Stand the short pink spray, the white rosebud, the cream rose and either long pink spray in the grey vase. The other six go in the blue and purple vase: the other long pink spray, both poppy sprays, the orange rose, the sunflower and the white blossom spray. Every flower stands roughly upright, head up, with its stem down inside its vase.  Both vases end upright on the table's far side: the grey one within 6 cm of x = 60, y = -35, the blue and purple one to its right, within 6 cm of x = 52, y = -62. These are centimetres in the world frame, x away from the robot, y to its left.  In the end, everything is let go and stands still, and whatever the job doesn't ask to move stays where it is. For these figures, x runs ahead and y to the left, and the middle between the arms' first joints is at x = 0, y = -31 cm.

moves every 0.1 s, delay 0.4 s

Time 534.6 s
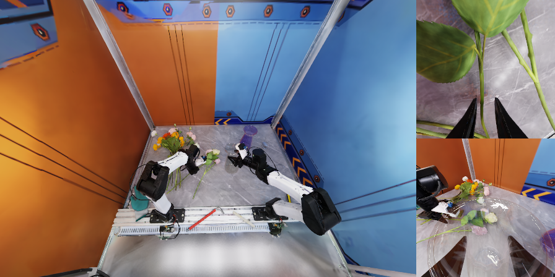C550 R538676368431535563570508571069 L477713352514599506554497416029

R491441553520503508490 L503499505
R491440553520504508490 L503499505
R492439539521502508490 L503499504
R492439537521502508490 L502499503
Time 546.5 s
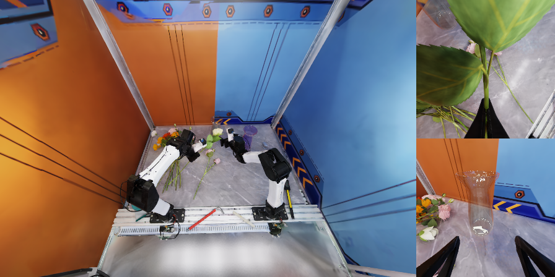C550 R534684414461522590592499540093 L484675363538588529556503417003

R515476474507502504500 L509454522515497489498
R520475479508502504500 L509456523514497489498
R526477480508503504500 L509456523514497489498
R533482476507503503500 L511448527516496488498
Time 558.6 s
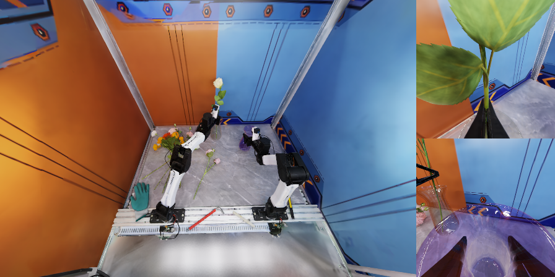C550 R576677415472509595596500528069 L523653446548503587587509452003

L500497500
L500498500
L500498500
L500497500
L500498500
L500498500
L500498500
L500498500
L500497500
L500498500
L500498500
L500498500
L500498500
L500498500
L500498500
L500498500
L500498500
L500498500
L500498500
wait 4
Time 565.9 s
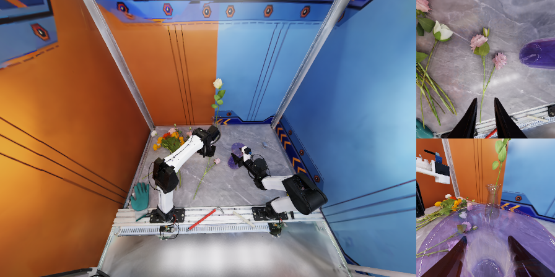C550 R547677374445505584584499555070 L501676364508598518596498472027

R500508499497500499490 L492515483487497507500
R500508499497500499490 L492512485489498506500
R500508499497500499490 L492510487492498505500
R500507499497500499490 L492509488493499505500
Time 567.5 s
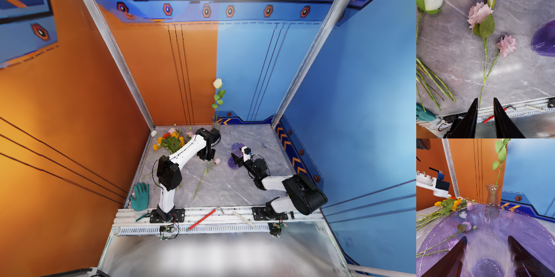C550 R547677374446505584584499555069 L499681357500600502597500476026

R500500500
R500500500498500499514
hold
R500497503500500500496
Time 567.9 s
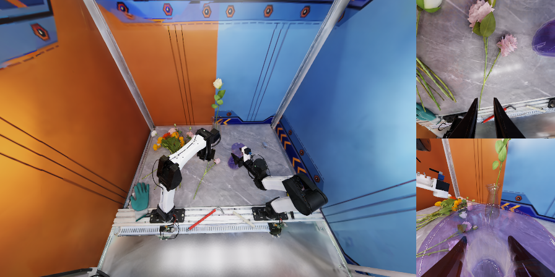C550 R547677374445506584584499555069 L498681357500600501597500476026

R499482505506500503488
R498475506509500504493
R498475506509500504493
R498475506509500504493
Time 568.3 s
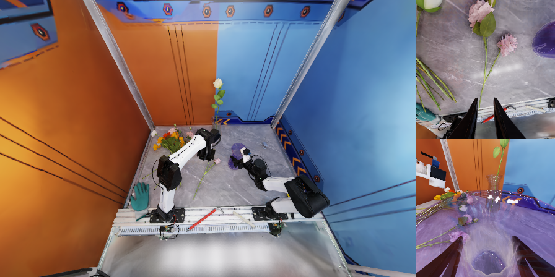C550 R547683372446516583584501555079 L498681357500600501597500476026

R498476506509500504508
R498476506508500504500
R498476505508500503500
R499477504508500503500
R499477504508500503500
R499478504508500503517
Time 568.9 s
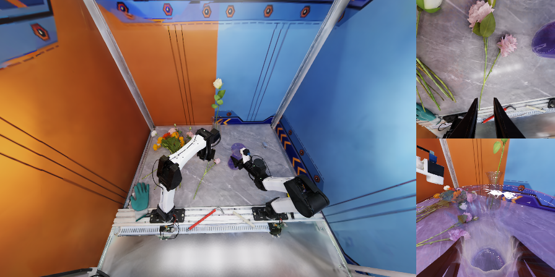C550 R547684372446517582584501555077 L499681357500600501597500476026

R499480503508500503517
R501492500503500501510
R503520495493500497500
R503532495489500495500
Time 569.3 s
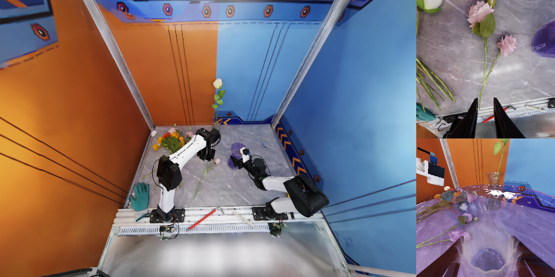C550 R547681373445514582583501555080 L499681357500600502597500476026

R503533496489501495500
R502530497490501495500
R502522499492501496500
R501516500494501497500
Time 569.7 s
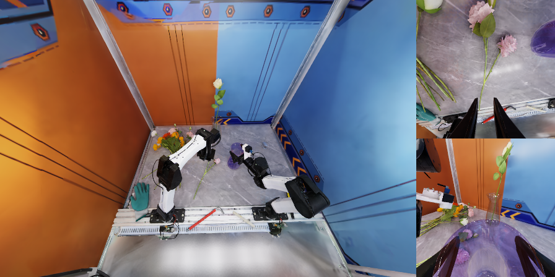C550 R545670375444499583583498556093 L499681357500600502597500476026

R501510500496500498500
R500506500
R500502500
hold
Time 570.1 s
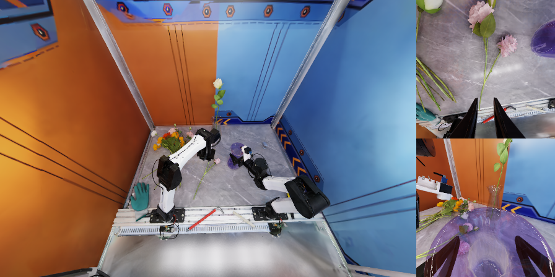C550 R546675373444506583583500556093 L499681357500600502597500476026

hold
hold
hold
R503499497 L499514504503502495500
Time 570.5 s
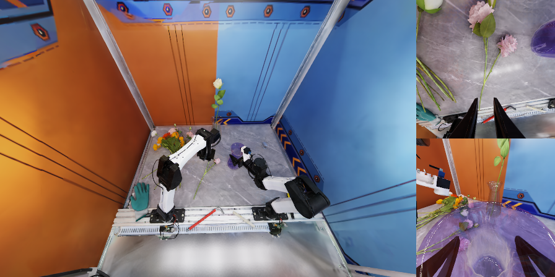C550 R546678373444510582583500556093 L499681357500600502597500476026

R506499494 L498528509506503491500
R506499494 L498528507506504491500
R507495490 L502525514509504487500
R507493487 L507523520513505483500
R507494487 L507521518512505484500
R512495479 L509522517509504487500
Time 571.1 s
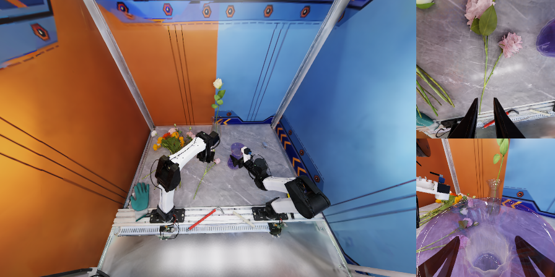C550 R547679372445511583583500555093 L497688356501600501597500475026

R516498471 L514521518508503489500
R521499463 L514525516507503491500
R513500473 L510520510504502493500
R510497476498493499500 L509526509502502495500
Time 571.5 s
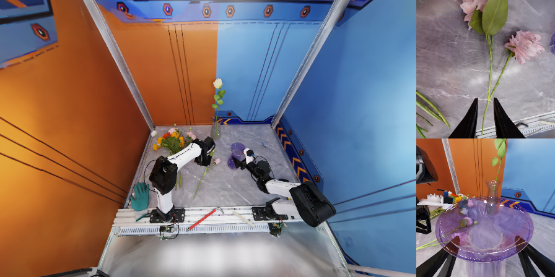C550 R550678369445509583584500555093 L495699358509599507596493473026

R510494475496488499500 L510533508501502497500
R513491470495485499500 L509540507
R507481465497480499500 L506531504
R500481465495475499500 L505517502
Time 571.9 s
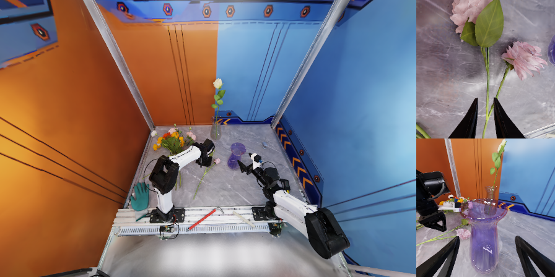C550 R557673359446504584584499554093 L498705362516598513595489471026

R497480467494474500500 L504505502501501497500
R492486472495478500500 L503503500501501497500
R490486473497479501500 L502503498
R490485475498481501500 L501504496
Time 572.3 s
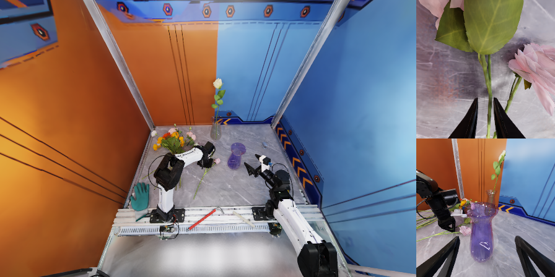C550 R565667353441502580580497559093 L500715364516598513595489471026

R496481478500484500500 L501502497
R497480481501487500500
R496483483501488500500
R497488485500489501500
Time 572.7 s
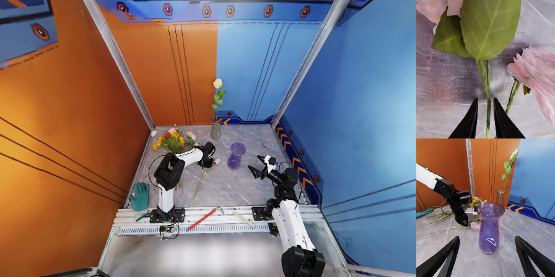C550 R566664346428505570570500572093 L500715365517598514595488470026

R498488487500491501500
R498487489500492500500
R498485489501492500500
R499487491500493500500
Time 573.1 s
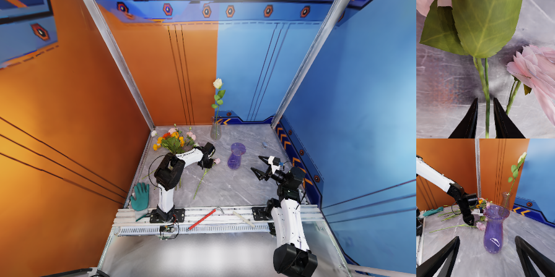C550 R567659342422505563563499578093 L501716364518597514594486470026

R499492493500495500500
R498494495500496500500
R497494496500497500500
R498494497
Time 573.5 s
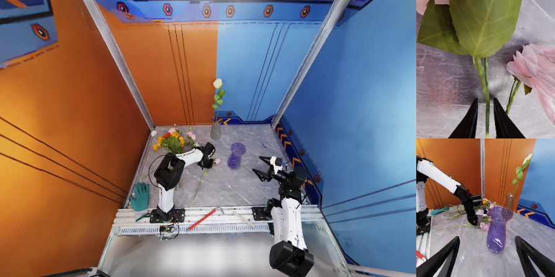C550 R567657340419504558558499581093 L501716364518597513594486470026

R498494498
R499495498
R499497499
hold
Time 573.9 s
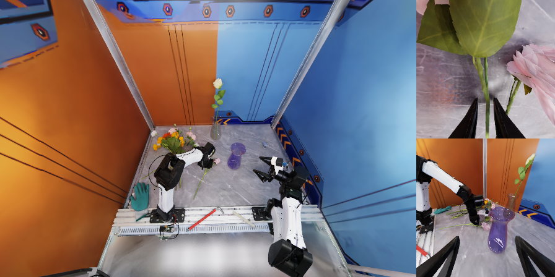C550 R567657339417504556556499583093 L501716364518597513594486470026

hold
L499499500500500500474
L499499500500500501474
L499500500500500501492
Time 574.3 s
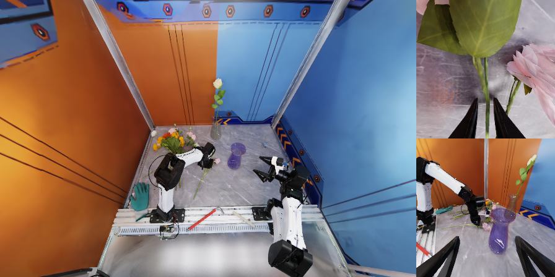C550 R567655338417504555555499583093 L501716364518597513594486470026

hold
hold
hold
hold
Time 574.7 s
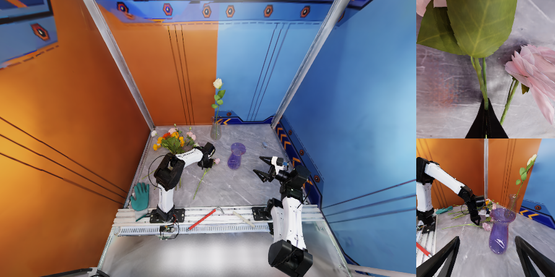C550 R567655338417504555555499583093 L501716364519597514594486470002

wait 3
L500486500502500499499
L500472500504500499499
L501454501507499497499
L503440505511499496499
L505429510515498494499
L506425513517498494499
L506426517519498494499
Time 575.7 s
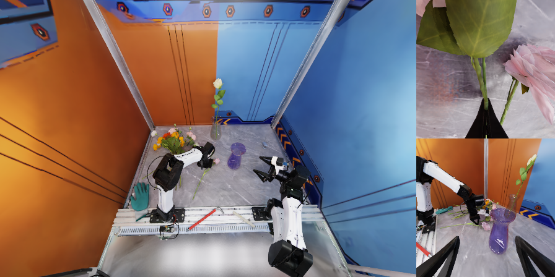C550 R567655338417504555555499583093 L500713363518597513594487470002

L507428521520498493499
L507430527522498493499
L508430531524499492499
L509428533526500492499
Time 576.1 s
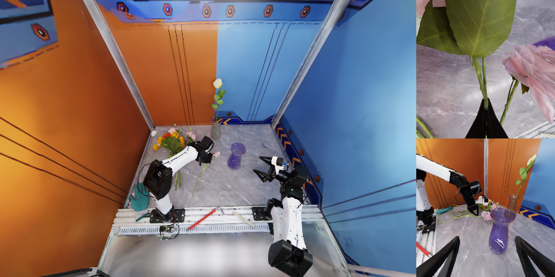C550 R567655338417504555555499583093 L500692365523593527594486468002

L510425535528500491499
L511420537529500490499
L511416539531500489499
L509435532524500491499
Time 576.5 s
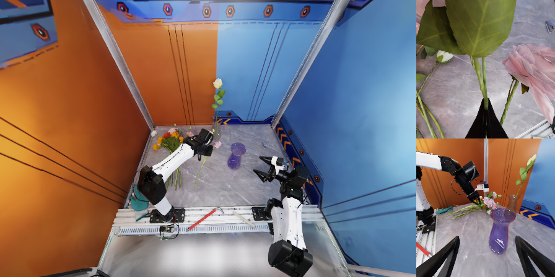C550 R567655338417504555555499583093 L502672371528585544593487466002

L507434532524500490499
L507430533525500490499
L509419537529500488499
L508434532524499490499
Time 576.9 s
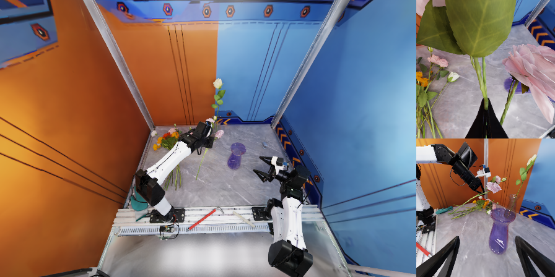C550 R567655338417504555555499583093 L504653379534571561592488462002

L509436533524499490499
L510438535524499491499
L511429540527500490499
L510420541530500489499
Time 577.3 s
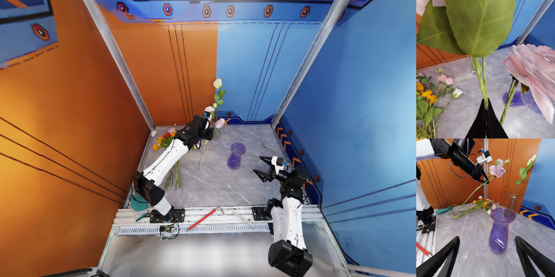C550 R567655338417504555555499583093 L505636386540555573591489459002

L510416540531500488499
L511418539532501488499
L512422538531501488499
L514436540531501489499
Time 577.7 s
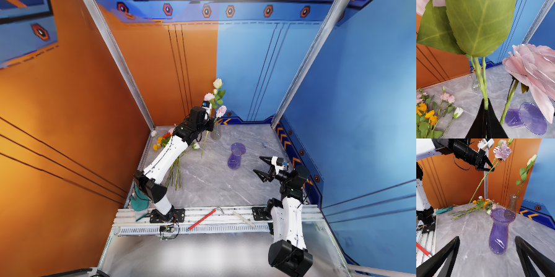C550 R567655338417504555555499583093 L507619394543538582590492457002

L517448541531502489499
L519466541530502490499
L519477539528502490499
L516480532526502491499
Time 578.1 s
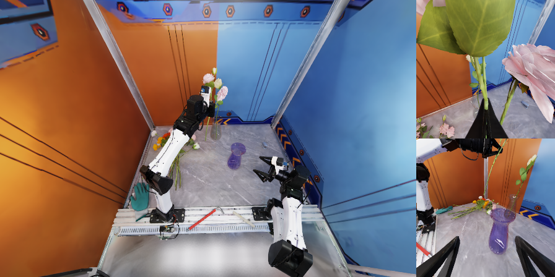C550 R567655338417504555555499583093 L509598405544511589590495457002

L513479524524502491499
L509476517522502492499
L506474512521502492499
L504476509518502493499
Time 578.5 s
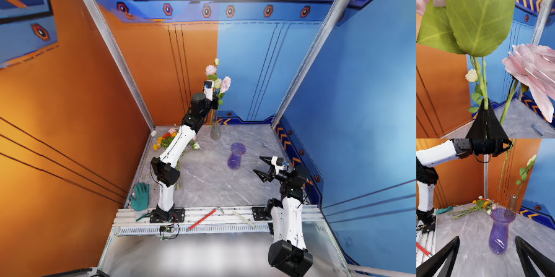C550 R567655338417504555555499583093 L514594418544490589590499455002

L503481508516501493499
L504487508513501494499
L504491509512501495499
L504494510511501496499
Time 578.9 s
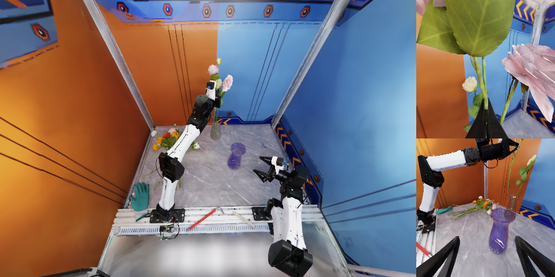C550 R567655338417504555555499583093 L518593425544477587589501455002

L504495509511501496499
L502495507509501497499
L501494504508502497499
L500493502507502497499
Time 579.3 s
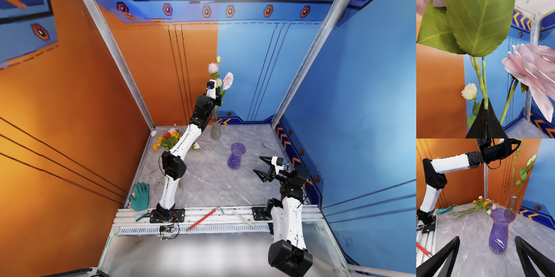C550 R567655338417504555555499583093 L519591427543469584589502455002

L500492501507501497499
L500493501506501498499
L501494502506501498499
L501496502505501498499
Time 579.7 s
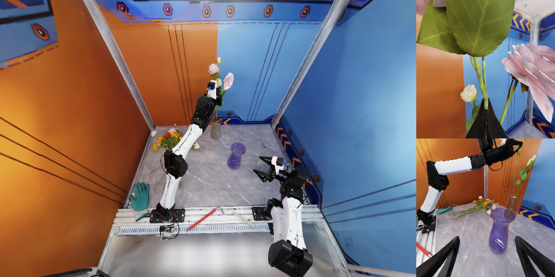C550 R567655338417504555555499583093 L520592429543466583589502455002

L500499502503501499499
hold
hold
hold
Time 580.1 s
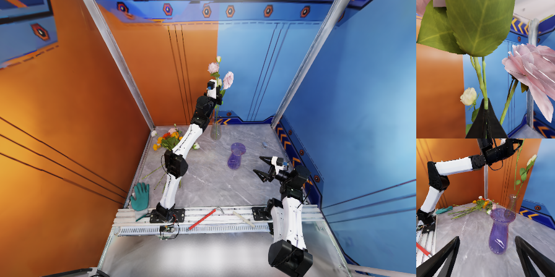C550 R567655338417504555555499583093 L520590429543462582589503454002

hold
L501502500
L501502500
L501502501
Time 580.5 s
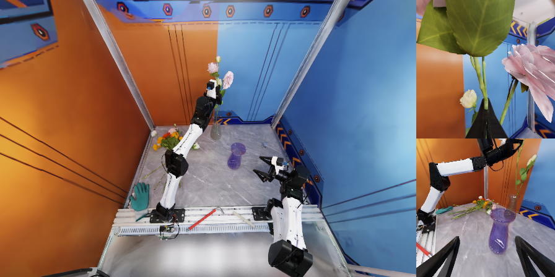C550 R567655338417504555555499583093 L519589429544460581589503454002

L501502501
hold
L501502501
hold
L506513506497500502499
L510525511494499505499
L515536515491499507499
L518542518489499508499
L517544516490499508499
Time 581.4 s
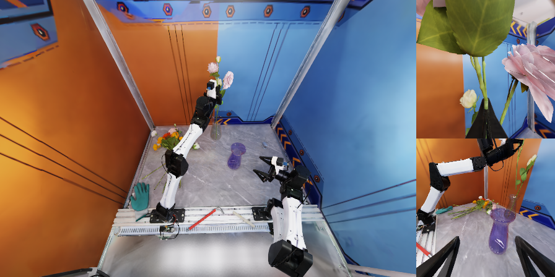C550 R567655338417504555555499583093 L519590429544460581589503454002

L515544515491499508499
L511533509494500506499
L509538508494500505499
L508546509494500506499
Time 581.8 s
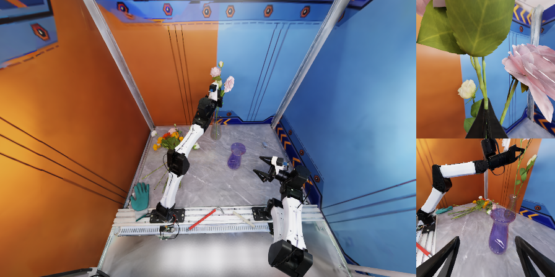C550 R567655338417504555555499583093 L522600434545470584589505454002

L508547509494500505499
L506539505497500504499
L505530503500500503499
L505528503500500502499
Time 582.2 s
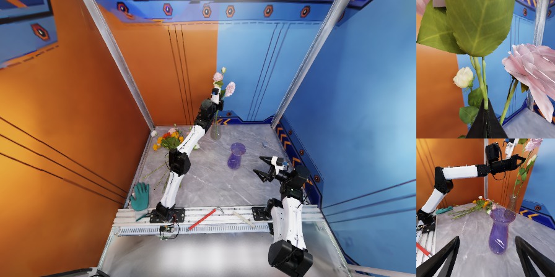C550 R567655338417504555555499583093 L524611438547479586588507454002

L505530503500500503499
L506531504500501502499
L506535505499501503499
L506528504
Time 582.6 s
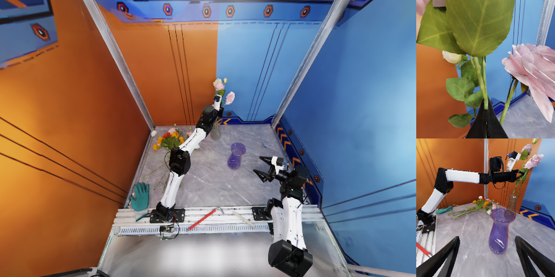C550 R567655338417504555555499583093 L526628440547490587588508453002

L505525503
L504520503500501501499
L504518502501501501499
L503518502500501502499
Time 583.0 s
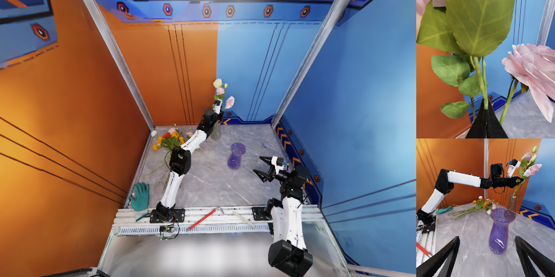C550 R567655338417504555555499583093 L527637442548494588588510453002

L503517502
L502516502
L502516502
L502516502500500501499
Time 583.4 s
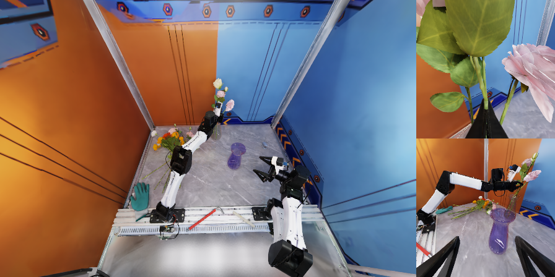C550 R567655338417504555555499583093 L527643443548496587587510452002

L502515502
L501513502
L501509501
L501507501
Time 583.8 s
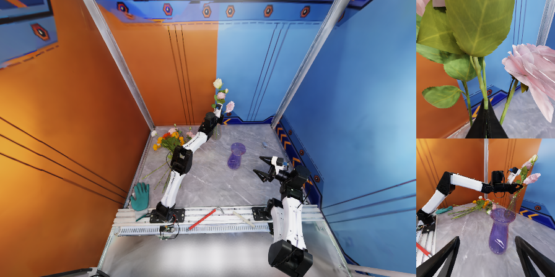C550 R567655338417504555555499583093 L528646443549497587587511452002

L501507500
L500506500
L500506500
L500505501
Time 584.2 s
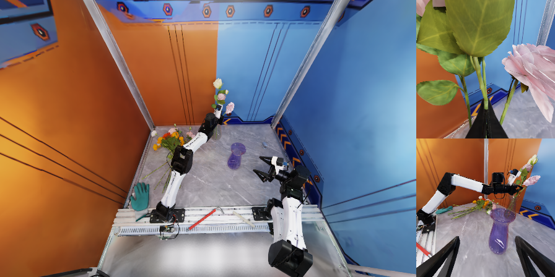C550 R567655338417504555555499583093 L528648444549498587587511452002

L501502500
L500500500
hold
hold
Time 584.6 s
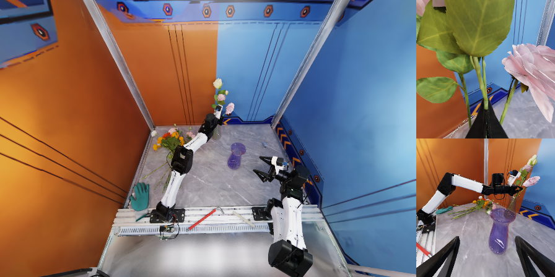C550 R567655338417504555555499583093 L528649444549498587587512452002

hold
L500500500500500500531
L500500500499500500531
L500500500499500501521
